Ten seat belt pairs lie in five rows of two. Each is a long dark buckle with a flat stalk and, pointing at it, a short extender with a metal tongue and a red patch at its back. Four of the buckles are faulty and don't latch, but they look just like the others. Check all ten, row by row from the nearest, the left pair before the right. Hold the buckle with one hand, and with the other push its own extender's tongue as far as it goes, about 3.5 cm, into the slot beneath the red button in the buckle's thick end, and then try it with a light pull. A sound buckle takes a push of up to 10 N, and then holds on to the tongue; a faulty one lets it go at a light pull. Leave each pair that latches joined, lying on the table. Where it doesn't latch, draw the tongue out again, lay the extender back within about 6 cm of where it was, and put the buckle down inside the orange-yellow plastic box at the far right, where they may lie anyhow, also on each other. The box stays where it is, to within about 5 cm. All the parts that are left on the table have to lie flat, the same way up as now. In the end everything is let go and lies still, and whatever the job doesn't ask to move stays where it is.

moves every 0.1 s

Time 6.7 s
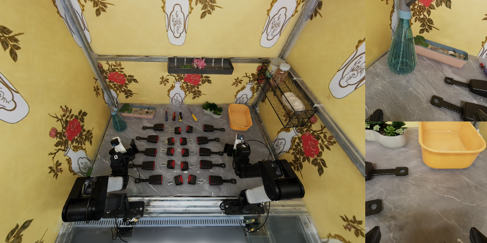C551 R582706371515544588599498484092 L417690365482517597596482521092

R496498498500498500475 L501500499497500500472
R492495495499495499475 L501501499494501500472
R483489489498489498486 L502500497488502502485
R473486484497483497500 L503501497483503503500
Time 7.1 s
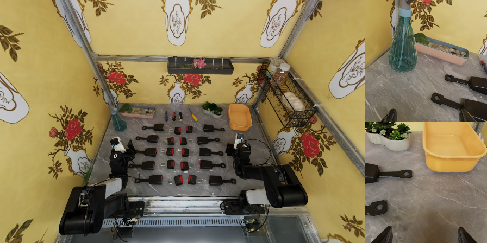C551 R581704371513543589599499486067 L417690364482520596596482522065

R465491479494479496500 L508506493478507506500
R462502474491477495500 L511516488474510509500
R461512472488476494500 L514524483472514511500
R462515471488475494500 L516524480473517513500
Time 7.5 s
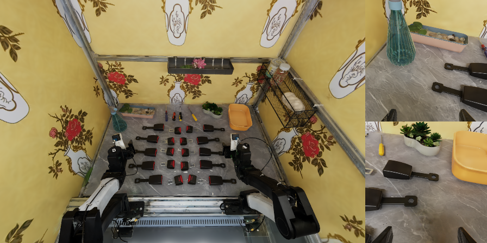C551 R570696366495542591600496507067 L418687363486534593598492518064

R462515471489475493500 L518518480475520513500
R462513471490475493500 L519513480478522513500
R462512471491475494500 L518510480480523512500
R463510472492475494500 L518509478481524512500
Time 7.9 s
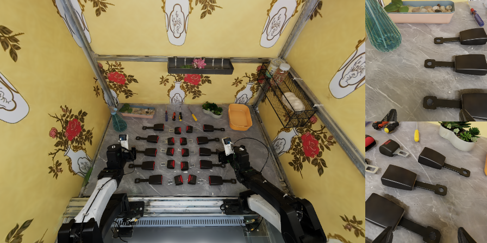C551 R559698359476549584594492532067 L423691358497552585600506500064

R463506474493475494500 L518508478483525511500
R462503475494475495500 L520506478484526510500
R461499477495475495500 L520504478485527509500
R461496478496475496500 L520503478486528508500
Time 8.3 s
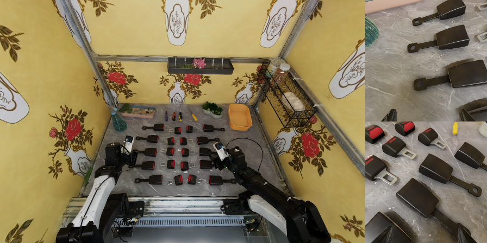C551 R546701350457557570581490558067 L429694351511567573595515472064

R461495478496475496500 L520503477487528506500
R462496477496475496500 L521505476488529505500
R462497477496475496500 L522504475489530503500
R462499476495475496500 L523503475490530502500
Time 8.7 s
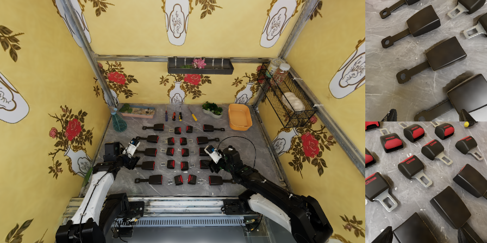C551 R534700344443561556564490576067 L434696345524577559584515447064

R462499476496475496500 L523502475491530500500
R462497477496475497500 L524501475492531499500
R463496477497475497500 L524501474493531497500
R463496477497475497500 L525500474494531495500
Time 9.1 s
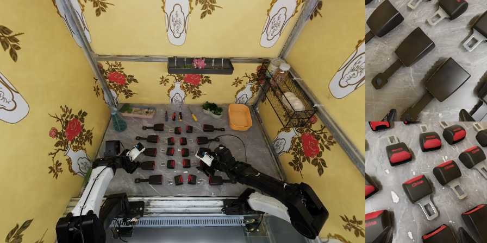C551 R522701337435566537543492590067 L439698339537582543566509425064

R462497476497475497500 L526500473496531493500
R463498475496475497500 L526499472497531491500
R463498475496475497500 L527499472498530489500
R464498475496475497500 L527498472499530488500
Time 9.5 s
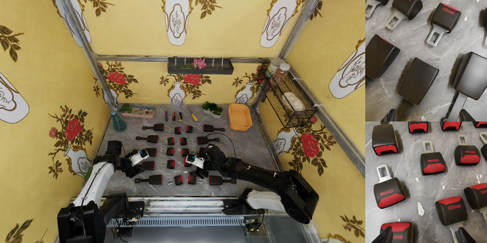C551 R512702331431570521523493597067 L444700332550582529546503411064

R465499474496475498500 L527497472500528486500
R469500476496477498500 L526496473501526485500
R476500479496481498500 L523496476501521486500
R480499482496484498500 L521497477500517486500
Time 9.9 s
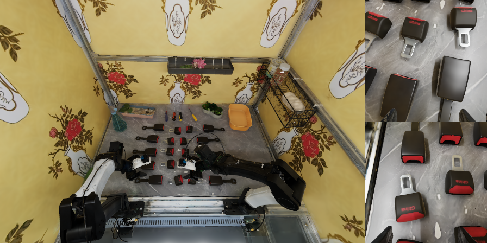C551 R501702325431572502499496600067 L450701327563576515521502402064

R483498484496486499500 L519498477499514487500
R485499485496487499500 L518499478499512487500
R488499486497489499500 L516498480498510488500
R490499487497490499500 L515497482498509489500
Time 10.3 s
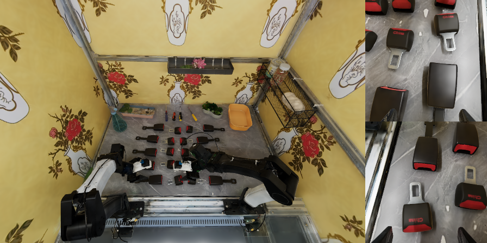C551 R497702323432573495490498599067 L453702324568572510512503401064

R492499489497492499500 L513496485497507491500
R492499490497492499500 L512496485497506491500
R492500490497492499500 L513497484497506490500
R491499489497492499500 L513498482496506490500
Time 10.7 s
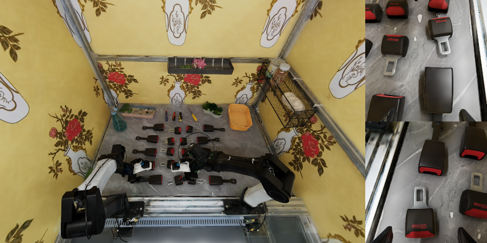C551 R494703321433574490484498599067 L454702322572569507506504400064

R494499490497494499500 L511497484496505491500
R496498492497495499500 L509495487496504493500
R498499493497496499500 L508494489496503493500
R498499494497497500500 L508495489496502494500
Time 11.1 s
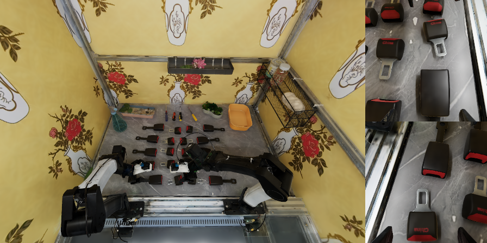C551 R493703320434574488481499598067 L455703321573568505503505400064

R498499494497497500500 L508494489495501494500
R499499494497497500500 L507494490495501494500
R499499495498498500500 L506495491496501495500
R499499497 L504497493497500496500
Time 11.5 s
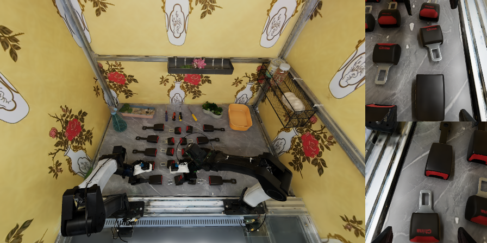C551 R493702319434574486479501598067 L456702319576565503502502400064

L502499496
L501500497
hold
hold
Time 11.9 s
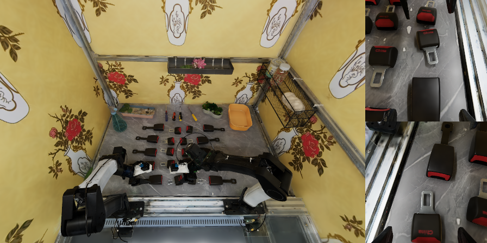C551 R493702319434574485479501598067 L457701318577563502502500400064

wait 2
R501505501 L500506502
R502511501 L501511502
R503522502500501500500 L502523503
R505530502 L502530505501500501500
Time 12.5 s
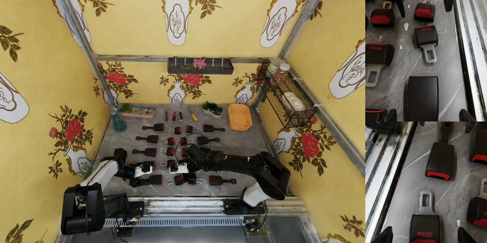C551 R493705319434574485479501598067 L458706317577563501502499400064

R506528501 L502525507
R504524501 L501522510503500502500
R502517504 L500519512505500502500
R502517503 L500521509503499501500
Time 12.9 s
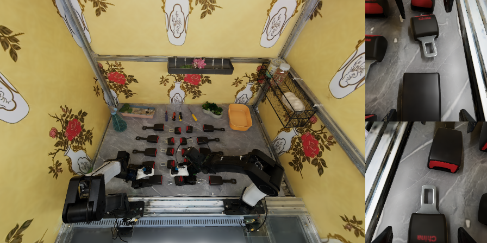C551 R493712318435574484478502598067 L458712317577563500501499400064

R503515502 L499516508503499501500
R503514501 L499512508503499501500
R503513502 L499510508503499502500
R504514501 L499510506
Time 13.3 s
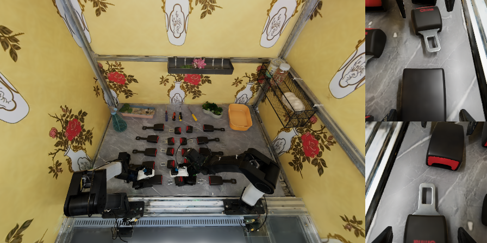C551 R493715319434574485478501598067 L458716318577563501501500400064

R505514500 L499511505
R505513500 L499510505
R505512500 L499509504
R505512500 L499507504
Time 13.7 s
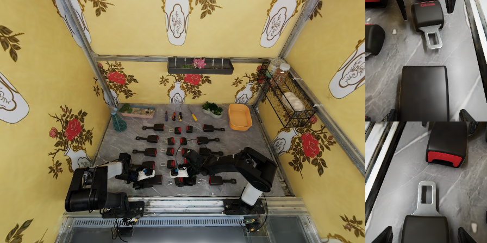C551 R493718319434574485478501598067 L458718318577563501501501400064

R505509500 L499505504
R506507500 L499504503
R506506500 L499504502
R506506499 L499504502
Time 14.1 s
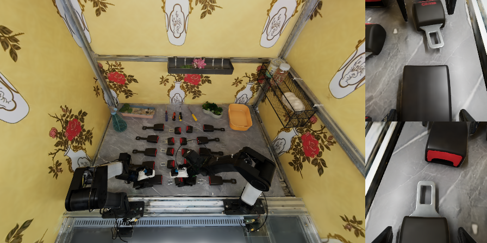C551 R493719319434573485478501598067 L458719318577563502501501400064

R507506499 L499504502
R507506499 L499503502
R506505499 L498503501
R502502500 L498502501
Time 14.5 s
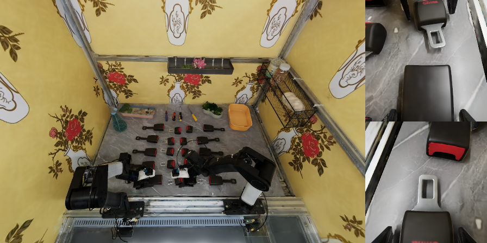C551 R494720319434574485479501598067 L458719319577564502502501400064

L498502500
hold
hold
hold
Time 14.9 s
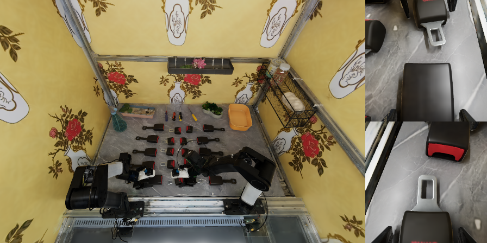C551 R494720319434574485479501598067 L458720319576565502502501400064

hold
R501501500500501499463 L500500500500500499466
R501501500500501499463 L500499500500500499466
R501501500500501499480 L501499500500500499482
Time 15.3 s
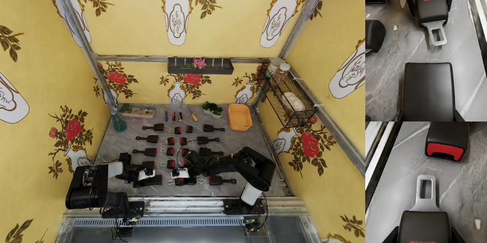C551 R494720319434573485479501598050 L458720319576565502502501400048

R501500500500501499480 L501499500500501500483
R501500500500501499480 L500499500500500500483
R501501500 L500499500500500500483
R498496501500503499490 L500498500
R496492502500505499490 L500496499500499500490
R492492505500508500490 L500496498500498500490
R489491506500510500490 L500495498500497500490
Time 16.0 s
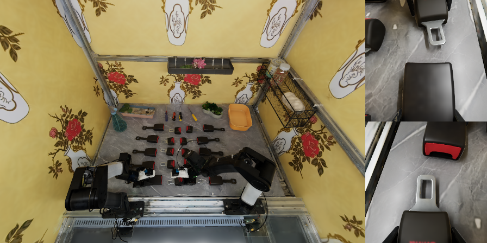C551 R494720319434574487483503598050 L458720318576566502502501400048

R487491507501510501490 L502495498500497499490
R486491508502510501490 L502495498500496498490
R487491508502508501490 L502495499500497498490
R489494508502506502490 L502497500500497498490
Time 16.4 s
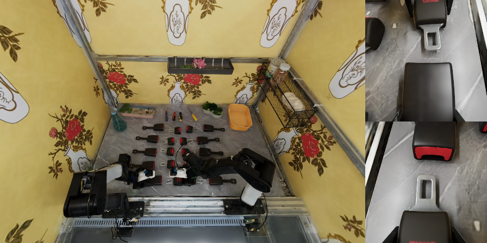C551 R492720319434575491490504599050 L458719318575566504504501400048

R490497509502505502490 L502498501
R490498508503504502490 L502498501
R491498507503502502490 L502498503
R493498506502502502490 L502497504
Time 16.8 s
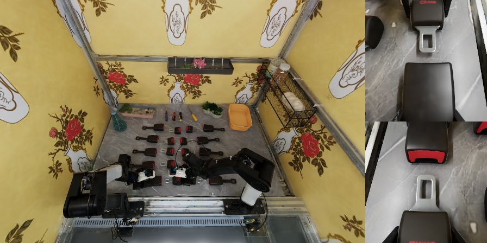C551 R491720320433574493492503600050 L458719317575566504506500400048

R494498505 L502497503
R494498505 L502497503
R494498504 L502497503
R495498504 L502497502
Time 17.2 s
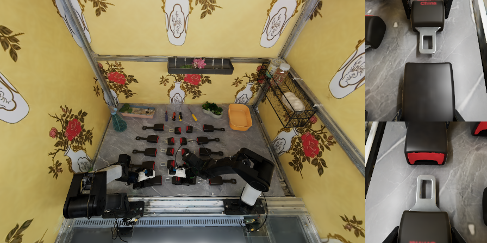C551 R490720320433574494493502600050 L458719318575566505506500400048

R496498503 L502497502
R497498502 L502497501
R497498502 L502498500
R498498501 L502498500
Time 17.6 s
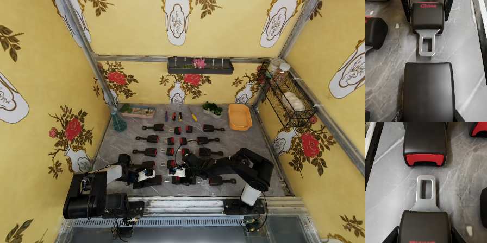C551 R490720321433574495494502600050 L458719318575566506506501400048

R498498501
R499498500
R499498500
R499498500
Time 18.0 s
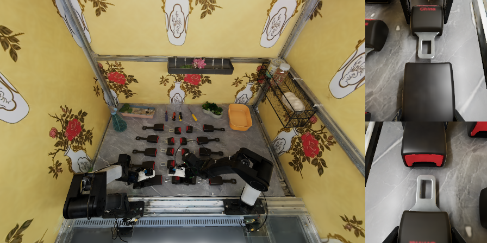C551 R490720321433574495494502600050 L458719318576565506507501400048

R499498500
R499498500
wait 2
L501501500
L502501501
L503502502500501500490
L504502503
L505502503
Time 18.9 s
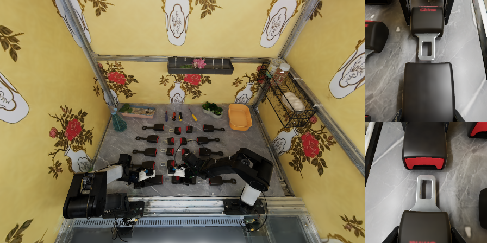C551 R490720321433574495494502600050 L459719318576565506506502400048

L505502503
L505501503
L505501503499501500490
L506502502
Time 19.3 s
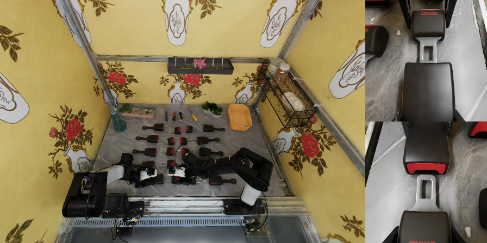C551 R490720321433574495494502600050 L461719319576564505505502400048

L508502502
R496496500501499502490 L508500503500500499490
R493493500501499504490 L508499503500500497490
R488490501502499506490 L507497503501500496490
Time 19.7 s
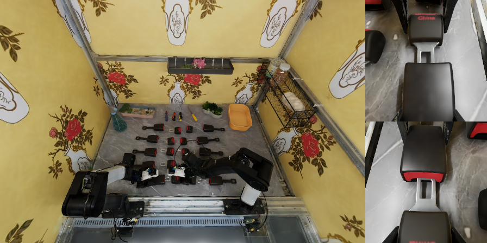C551 R489720321433574495494501600050 L463719319577564503504500400048

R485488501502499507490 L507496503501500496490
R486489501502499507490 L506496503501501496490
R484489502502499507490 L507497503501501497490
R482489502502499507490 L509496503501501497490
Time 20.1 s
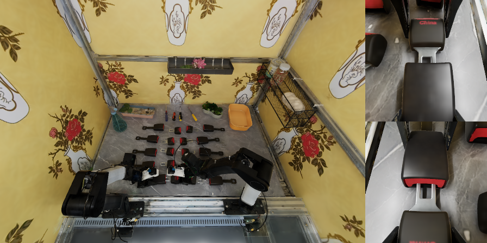C551 R488719321432573495494501600050 L464719319578562504505500400048

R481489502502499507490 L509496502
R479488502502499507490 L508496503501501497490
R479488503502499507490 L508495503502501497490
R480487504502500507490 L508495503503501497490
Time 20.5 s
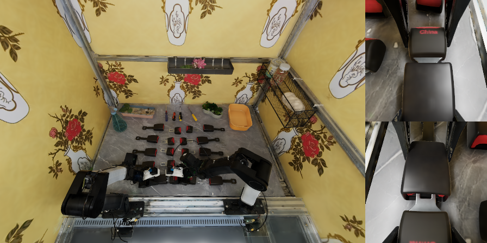C551 R486719321431572494493501600050 L466718319579561503504499400048

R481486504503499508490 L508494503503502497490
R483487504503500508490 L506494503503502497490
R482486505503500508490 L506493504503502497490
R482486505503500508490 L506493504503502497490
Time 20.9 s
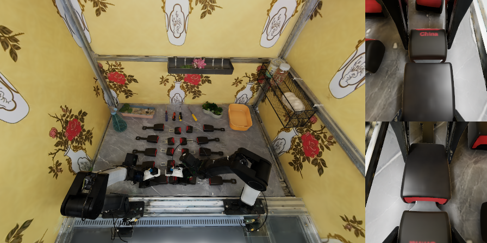C551 R486719321432573494493502600050 L466718319579562503505499400048

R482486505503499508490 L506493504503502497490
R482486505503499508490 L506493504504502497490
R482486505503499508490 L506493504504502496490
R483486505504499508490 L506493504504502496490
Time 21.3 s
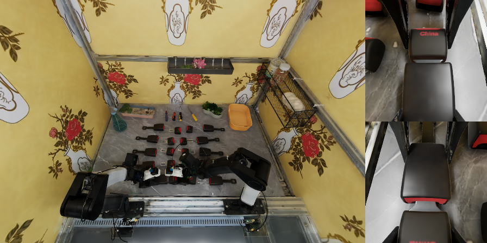C551 R486719321432573494493502600050 L466719319578563503505499400048

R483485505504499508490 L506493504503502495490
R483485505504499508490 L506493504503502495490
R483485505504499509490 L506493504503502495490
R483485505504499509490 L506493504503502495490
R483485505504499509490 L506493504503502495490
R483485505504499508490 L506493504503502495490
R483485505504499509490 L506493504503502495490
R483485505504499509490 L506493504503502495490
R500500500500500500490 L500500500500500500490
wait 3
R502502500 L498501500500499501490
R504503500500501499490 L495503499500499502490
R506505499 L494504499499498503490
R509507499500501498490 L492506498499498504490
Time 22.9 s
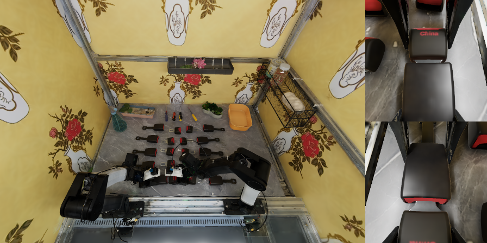C551 R486719321432573494493502600050 L466719319578563504505499400048

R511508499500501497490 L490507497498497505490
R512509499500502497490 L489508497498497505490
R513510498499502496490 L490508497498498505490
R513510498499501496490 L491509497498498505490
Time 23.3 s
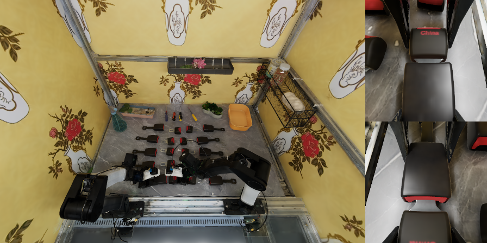C551 R486719321431573494493502600050 L465718319578563504506499400048

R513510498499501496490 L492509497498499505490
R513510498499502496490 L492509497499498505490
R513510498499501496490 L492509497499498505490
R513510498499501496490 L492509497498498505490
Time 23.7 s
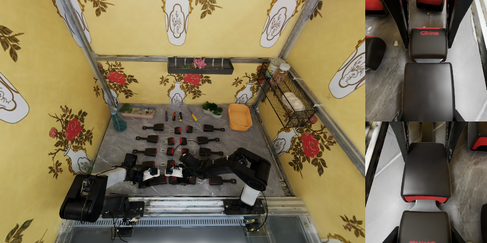C551 R486719320431572494493502600050 L465718318578562504506499400048

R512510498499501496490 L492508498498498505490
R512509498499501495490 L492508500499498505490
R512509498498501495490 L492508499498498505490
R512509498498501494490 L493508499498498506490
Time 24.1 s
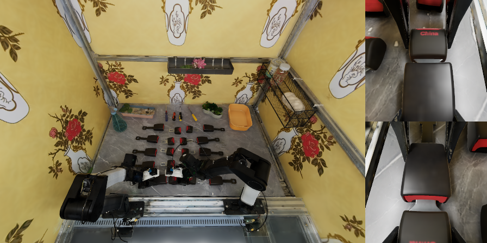C551 R485719320430571495493501600050 L465718318579562505506500400048

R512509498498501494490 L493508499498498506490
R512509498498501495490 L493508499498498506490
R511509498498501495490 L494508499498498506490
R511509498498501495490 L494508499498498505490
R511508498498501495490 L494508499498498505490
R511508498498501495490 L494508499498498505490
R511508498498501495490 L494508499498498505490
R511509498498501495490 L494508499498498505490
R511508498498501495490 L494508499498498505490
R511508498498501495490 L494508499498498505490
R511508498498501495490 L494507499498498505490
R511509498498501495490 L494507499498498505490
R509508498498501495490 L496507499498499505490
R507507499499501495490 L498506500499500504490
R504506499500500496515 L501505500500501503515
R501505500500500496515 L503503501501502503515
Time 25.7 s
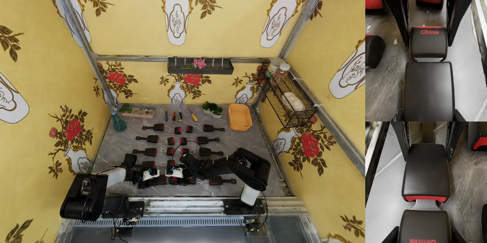C551 R487720320432573494493502600057 L464719318577563505506500400055

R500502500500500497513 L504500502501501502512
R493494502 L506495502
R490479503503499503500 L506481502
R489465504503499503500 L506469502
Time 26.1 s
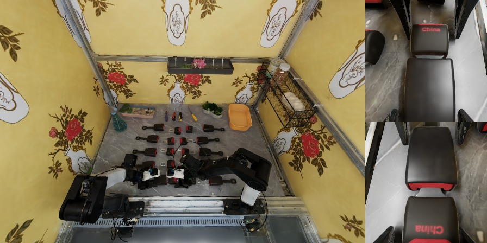C551 R489722319435576493494504600064 L464719318575565505507500400061

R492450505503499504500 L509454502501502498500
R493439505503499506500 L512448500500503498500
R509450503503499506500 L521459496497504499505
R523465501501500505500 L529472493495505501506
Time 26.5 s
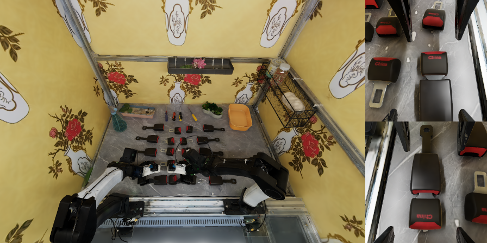C551 R491705321432574497496500600064 L468705320576565505503505400065

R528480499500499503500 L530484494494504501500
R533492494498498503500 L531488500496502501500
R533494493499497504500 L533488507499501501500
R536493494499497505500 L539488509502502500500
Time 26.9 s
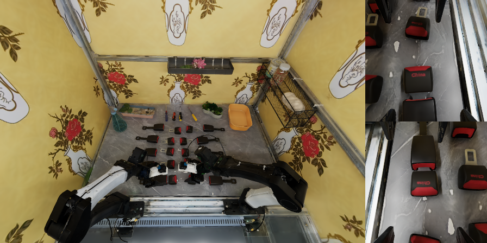C551 R505704321432574499500501600064 L476704316572569496497497400067

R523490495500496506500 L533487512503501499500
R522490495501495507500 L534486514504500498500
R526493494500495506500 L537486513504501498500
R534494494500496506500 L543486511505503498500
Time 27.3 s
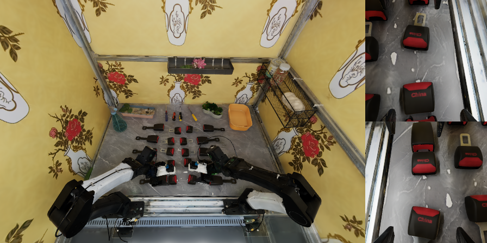C551 R517703321430572501502501600064 L483704316569572493494496400067

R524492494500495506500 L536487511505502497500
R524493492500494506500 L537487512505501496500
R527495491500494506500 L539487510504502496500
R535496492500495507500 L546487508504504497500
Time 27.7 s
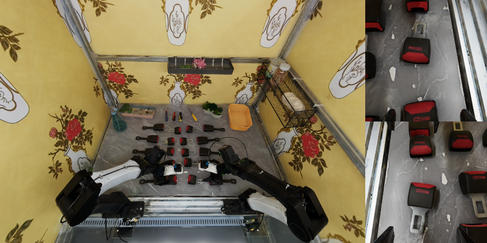C551 R527703321429570502504501600064 L490705317567573492492497400067

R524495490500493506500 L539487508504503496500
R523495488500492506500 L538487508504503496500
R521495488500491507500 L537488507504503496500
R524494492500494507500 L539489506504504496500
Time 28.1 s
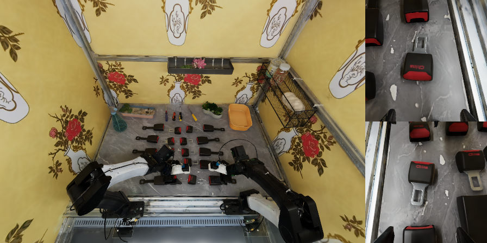C551 R540704321428569504507501600064 L500705318565575490488497401067

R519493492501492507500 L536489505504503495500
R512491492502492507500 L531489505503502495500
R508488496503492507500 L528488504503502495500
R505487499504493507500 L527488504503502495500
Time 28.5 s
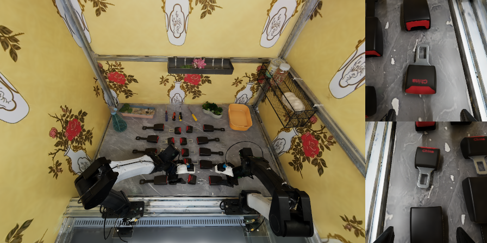C551 R547706318427568501505504600064 L505705318564576489486497401067

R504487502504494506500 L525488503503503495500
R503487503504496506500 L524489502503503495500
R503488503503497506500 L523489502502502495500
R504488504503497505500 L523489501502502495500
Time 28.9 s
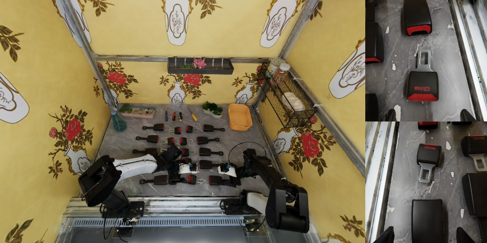C551 R550705318426567501503502600064 L507706319563577489485498401067

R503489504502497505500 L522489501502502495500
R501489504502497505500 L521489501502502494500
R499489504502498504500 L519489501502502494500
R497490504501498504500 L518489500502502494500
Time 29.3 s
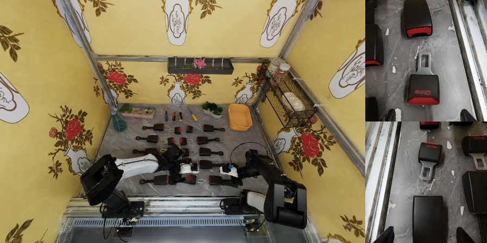C551 R551705317425566500501501600064 L508706319563577488485497401067

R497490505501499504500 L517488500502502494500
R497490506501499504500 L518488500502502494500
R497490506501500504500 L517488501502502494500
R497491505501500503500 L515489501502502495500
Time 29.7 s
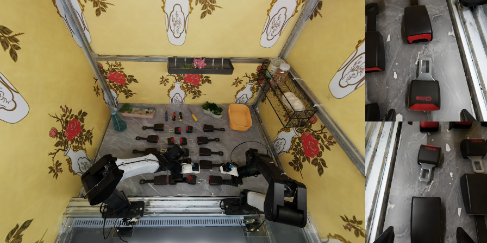C551 R551704318424565500500500600064 L511704319565575489484499401067

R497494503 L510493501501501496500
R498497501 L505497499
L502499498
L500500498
